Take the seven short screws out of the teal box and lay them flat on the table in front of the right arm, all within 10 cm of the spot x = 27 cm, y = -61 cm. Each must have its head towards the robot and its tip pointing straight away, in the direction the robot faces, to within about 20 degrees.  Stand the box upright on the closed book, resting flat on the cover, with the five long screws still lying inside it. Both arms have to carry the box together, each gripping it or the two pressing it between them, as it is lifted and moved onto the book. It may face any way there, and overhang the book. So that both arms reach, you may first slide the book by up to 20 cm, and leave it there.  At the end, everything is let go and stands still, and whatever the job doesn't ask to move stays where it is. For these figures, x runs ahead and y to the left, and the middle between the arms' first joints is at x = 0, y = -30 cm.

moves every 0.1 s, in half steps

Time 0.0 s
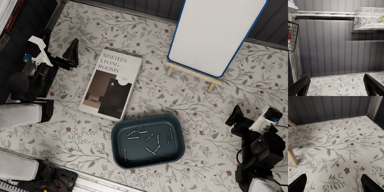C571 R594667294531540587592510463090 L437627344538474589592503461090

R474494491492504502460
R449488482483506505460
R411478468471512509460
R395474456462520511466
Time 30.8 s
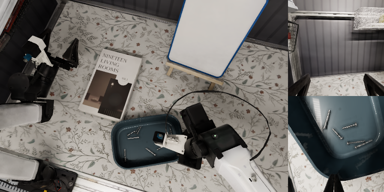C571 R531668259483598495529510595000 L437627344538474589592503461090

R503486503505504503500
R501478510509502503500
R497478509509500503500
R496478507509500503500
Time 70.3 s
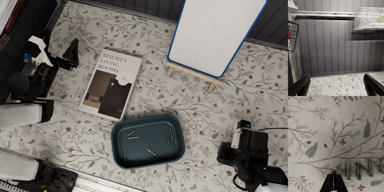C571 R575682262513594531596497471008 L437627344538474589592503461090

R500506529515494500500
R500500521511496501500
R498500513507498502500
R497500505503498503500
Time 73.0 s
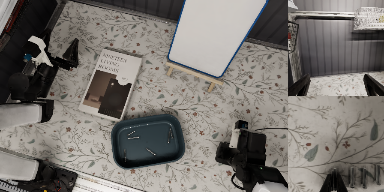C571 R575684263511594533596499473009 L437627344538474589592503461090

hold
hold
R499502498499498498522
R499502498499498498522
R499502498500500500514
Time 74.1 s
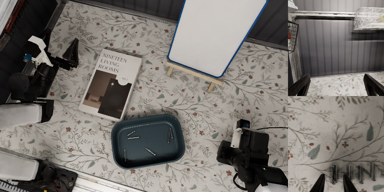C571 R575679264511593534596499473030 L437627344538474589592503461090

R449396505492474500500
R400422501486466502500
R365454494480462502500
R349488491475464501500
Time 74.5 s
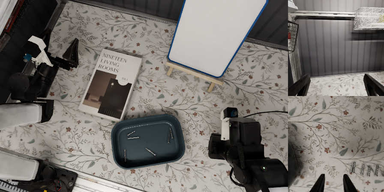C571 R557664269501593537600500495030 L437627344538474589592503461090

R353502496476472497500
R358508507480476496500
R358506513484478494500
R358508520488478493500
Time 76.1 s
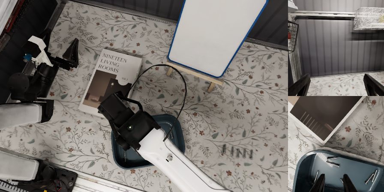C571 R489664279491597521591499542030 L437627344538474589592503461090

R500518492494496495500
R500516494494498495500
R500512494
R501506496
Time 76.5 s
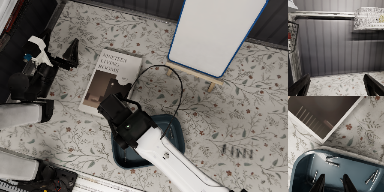C571 R490666278494598519590498543030 L437627344538474589592503461090

hold
hold
hold
R494522495502500501514
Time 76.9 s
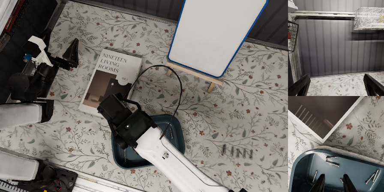C571 R489667278494598518590498543033 L437627344538474589592503461090

R491544490502500501514
R492566488501500502508
R496572493
R497564503
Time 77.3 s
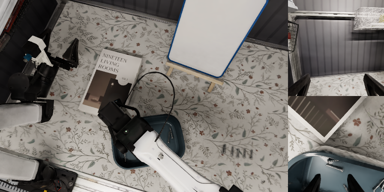C571 R489675275494598517589498545044 L437627344538474589592503461090

R495556506503504503500
R497542505503504503500
R499534504
R501528504
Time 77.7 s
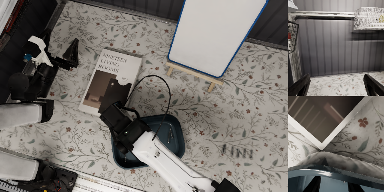C571 R488680276493598519589498545044 L437627344538474589592503461090

R503528503
R507526502
R509524502
R508522500
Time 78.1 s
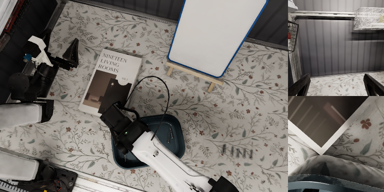C571 R488682276492598519590499545044 L437627344538474589592503461090

R508522500
R510522499
R512522498
R512518498
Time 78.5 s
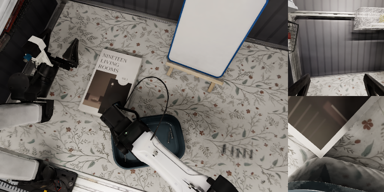C571 R487683276492598519590499545044 L437627344538474589592503461090

R510516497
R510514497
R510514497
R512514498
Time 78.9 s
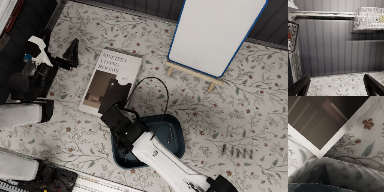C571 R488684276492598519590499545044 L437627344538474589592503461090

R510512497
R504508499
hold
hold
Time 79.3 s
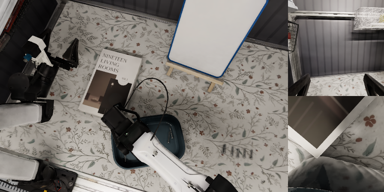C571 R488685276492598519590498544044 L437627344538474589592503461090

hold
hold
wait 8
R502502499499500498494
R502502499499500498494
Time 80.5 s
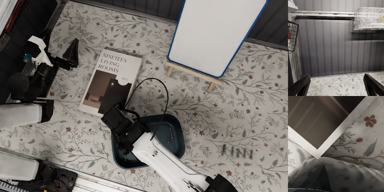C571 R488685276492598519590499544040 L437627344538474589592503461090

R502502499499500498488
R504502499499500498488
R504502499499500498488
R503502497499500498488
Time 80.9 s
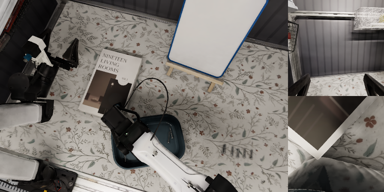C571 R488685276492598519590499544033 L437627344538474589592503461090

R504502499499500498494
R504502499499500498494
R503502497499500498494
R504502499499500498504
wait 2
R502484499
R500466500
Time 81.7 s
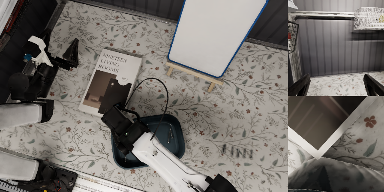C571 R488685276492598519590499544033 L437627344538474589592503461090

R502430499500496500500
R501396502502490499500
R525366505506478505500
R553346503507466508500
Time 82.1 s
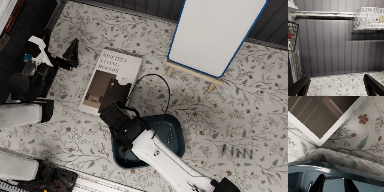C571 R491678275495599515588497548033 L437627344538474589592503461090

R600370491507456508500
R626402483507450510500
R639446471504446507500
R635466470502442508500
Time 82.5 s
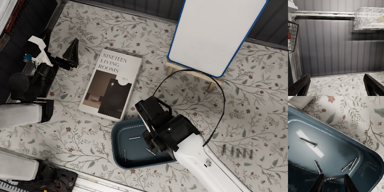C571 R514667273493599513579497561033 L437627344538474589592503461090

R627468479505438511500
R622464482508436514500
R622466482510434514500
R621472478512432513500
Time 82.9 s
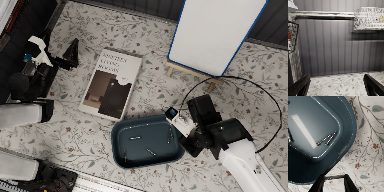C571 R540668270489599509566500575033 L437627344538474589592503461090

R620484483514430511500
R622492489516430510500
R598510498519434509500
R576526504521440506500
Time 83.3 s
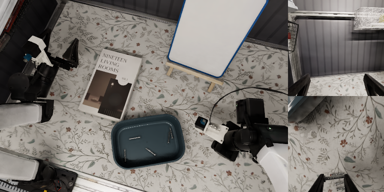C571 R563671267486599506548501588033 L437627344538474589592503461090

R540540507519452507500
R517544516519466507500
R500534521519476507500
R495524526518484505500
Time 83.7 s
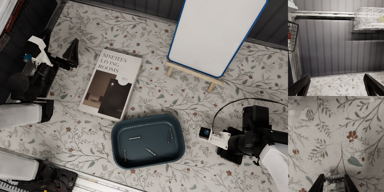C571 R568681265484599505535501594033 L437627344538474589592503461090

R494510529518490505500
R493504527516492506500
R491498517512494507500
R489496512509494508500
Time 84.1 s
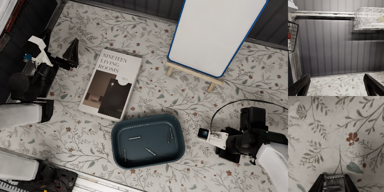C571 R568685266485599506533499594033 L437627344538474589592503461090

R487494504505496509500
R487492498503496510500
R487490500502496508500
R487492500502496508500
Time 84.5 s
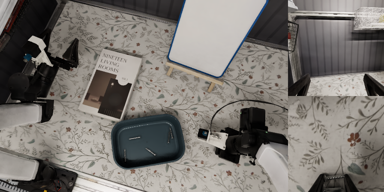C571 R568686265484599506533500594033 L437627344538474589592503461090

R487490500502496508500
R487490500502496508500
R487490500502496508500
R487490500502496508500
R487490500502496508500
R490492501504496505500
R494492502
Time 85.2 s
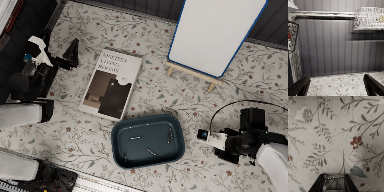C571 R566685265481598505532501595033 L437627344538474589592503461090

R499492502
R501492504
R501492504
R501494504
